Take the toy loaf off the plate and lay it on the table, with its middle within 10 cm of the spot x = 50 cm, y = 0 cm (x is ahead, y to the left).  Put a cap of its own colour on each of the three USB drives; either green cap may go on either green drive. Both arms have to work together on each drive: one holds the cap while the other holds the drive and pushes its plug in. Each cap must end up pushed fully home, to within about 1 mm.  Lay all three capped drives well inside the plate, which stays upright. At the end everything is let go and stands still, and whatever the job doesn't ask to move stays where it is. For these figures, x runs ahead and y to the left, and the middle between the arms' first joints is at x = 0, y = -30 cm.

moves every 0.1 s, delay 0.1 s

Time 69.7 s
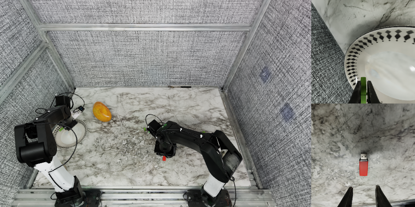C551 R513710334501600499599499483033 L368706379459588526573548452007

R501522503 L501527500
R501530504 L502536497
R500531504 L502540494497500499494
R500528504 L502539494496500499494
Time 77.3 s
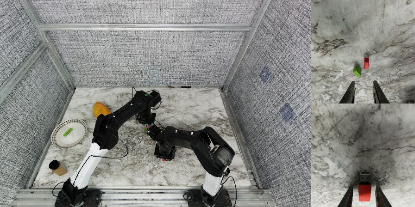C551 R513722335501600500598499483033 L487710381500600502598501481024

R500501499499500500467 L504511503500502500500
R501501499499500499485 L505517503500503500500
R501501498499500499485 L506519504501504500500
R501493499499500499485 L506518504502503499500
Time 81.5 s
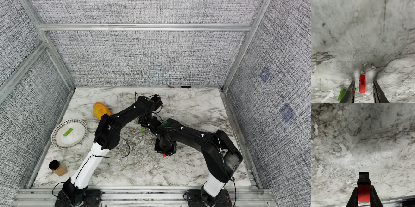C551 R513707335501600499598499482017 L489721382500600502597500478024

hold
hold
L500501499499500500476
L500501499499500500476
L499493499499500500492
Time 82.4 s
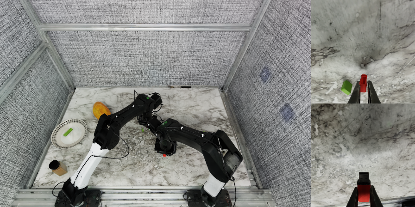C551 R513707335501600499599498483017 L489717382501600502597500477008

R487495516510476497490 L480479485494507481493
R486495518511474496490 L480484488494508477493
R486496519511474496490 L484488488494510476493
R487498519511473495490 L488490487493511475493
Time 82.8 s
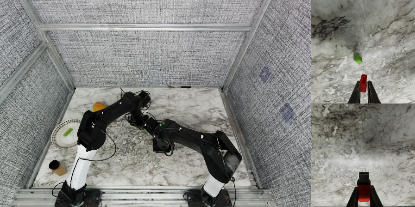C551 R511705338503600508600497504017 L480708374513599493595485474008

R487499519511473495490 L489490484493512474493
R486499519511473495490 L488488482493512474493
R485498519511473495490 L486486481493512474493
R484498520511473495490 L486484480493512473493
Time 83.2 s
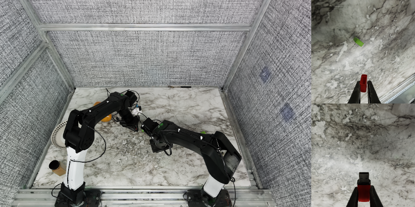C551 R508704343503598520594490532017 L472704368536591481586460468008

R483498520511473495490 L485484478492512473493
R483498520512473495490 L485486475491512475493
R482498520512472496490 L486486475491511477493
R483498519512472496490 L493489480493508483493
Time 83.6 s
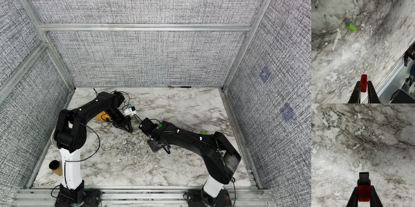C551 R505703346501596529584484551017 L466700364552581473573442465008

R484499518511472495490 L499492485495506488493
R485499517511472495490 L503495490496503492493
R484499516512472495490 L503498492497502495494
R484499516512472496490 L502499494497501496494
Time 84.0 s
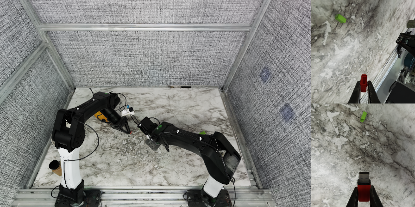C551 R500701352495592539565473571017 L464698361559574466563432462008

R484497516512473496490 L502500495497500497494
R483494517512473497490 L501500495497500497494
R482492518513472498490 L501501497497499498494
R482493517512472498490
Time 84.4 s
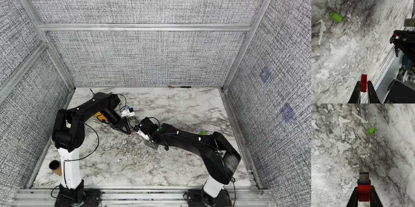C551 R497701355489588545542463583017 L465697359561571465561430463008

R482493517512472499490
R481492517512472499490 L499502501
R480493516512472499490 L498502501
R479492515511471500490 L499502501
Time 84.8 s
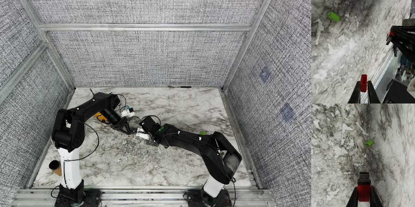C551 R494700360481584550518453586017 L465697359562570464560429464008

R479492515511471500490 L499502500
R479493515511471499490
R479495514511470499490
R478497513511470499490
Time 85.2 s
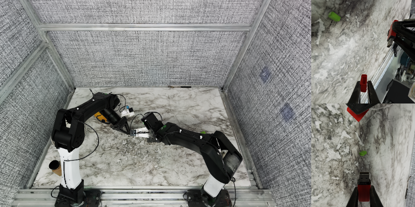C551 R490697364470580552495444583017 L465697359562570464560429464008

R478499513510470498490
R478500513510470498490
R477500513510470498490
R475494515511470499490
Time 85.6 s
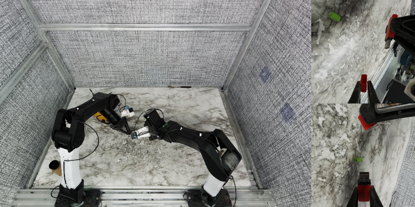C551 R487697367460577549471439573017 L464697359562570464560429464008

R474491516512469500490
R474491515512469500490
R475494513511469500490
R475498512509473500490
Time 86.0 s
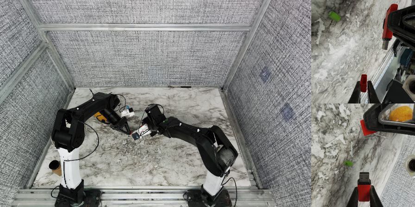C551 R483695372450574545451434557017 L464697359562570464560429464008

R474500510508476501490
R474504505505483502490
R475506501503489502490
R477507499501493503490
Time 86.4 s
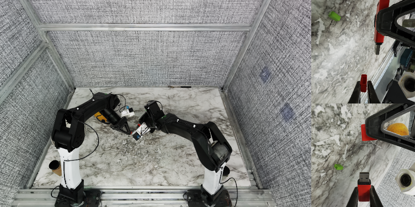C551 R479696374444573539440432542017 L464697359562570464560429464008

R479505499501495503490
R480504499501496504490
R482502498500497504490
R484502498500498504490
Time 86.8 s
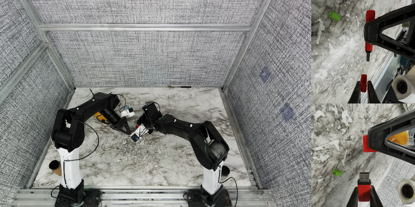C551 R476697373443573538439431539017 L464697359562570464560429464008

R485502496500499503490
R486502497500499503490
R489503498
R492504500499500503490
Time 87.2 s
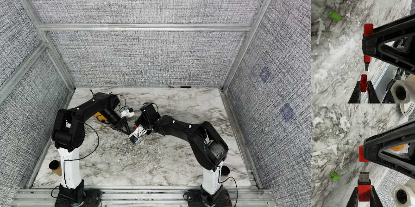C551 R473697372442572538438431537017 L464697359562570464560429464008

R493504502499501503490
R493504501498500503490
R493504501498500503490
R494505500
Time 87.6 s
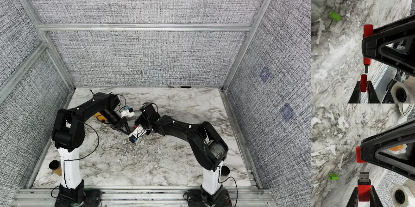C551 R473697372442571539439430537017 L464697359562570464560429464008

R495504500
R496501499
R497499499
R498498499
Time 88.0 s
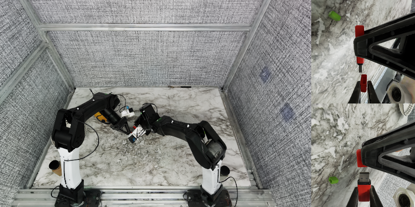C551 R472698372441571538440430539017 L464697359562570464560429464008

R499499499
hold
hold
hold
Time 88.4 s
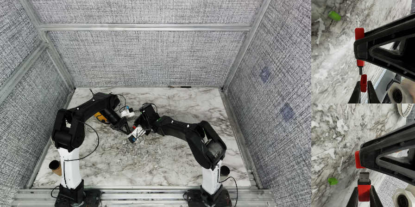C551 R471698372440571537440429539017 L464697359562570464561429464008

R499498498501500499490
R498498495
R499498495
R500498496501501498490
R502497497501502498490
R503497499501502498490
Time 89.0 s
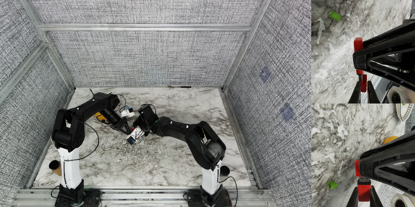C551 R470698370439571536440430537017 L464697359561570464561429464007

R504497500501502498490
R505497501501502498490
R505497501
R505497501
R505497501
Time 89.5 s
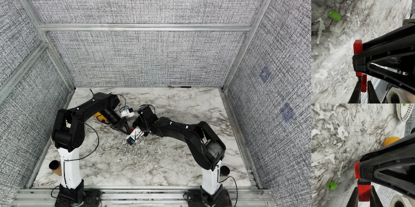C551 R469698370440571536439430537017 L464697359561570464561429464007

R504497500
R503496500
R502495500
R501495500
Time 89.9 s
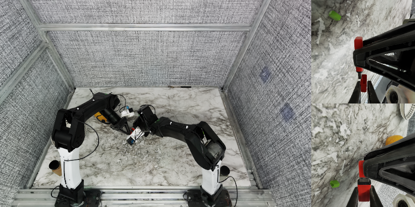C551 R470699370442572537438431538017 L464697359561570464561429464007

R500495500
R500498500
hold
hold
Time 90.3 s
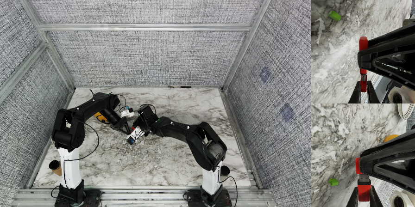C551 R470697370442572538439430538017 L464697359561570464561429464007

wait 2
R499500499501500498490
R499500498
R498500497
R498499498
R498499498
R499499498
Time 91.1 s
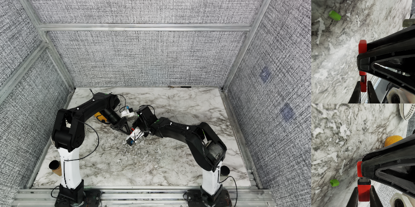C551 R470698369443573538438431537017 L464697359561570464561429464007

R499499498
R499499498
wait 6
R498501495499499501490 L502499502502500499494
R495501491498498501490 L503499504503500499494
R491502484497496502490 L504498508505500497494
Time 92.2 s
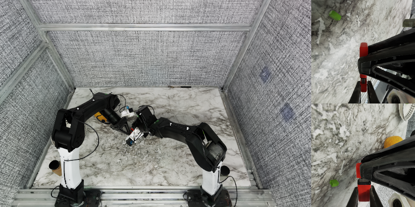C551 R470697368443572538438431537017 L464697359561570464561429464007

R487502477495493502490 L506497512507500496494
R483503470494491503490 L508496517510500495494
R479504465493489503490 L509496521512500493494
R479504464492488503490 L510496521513500493494
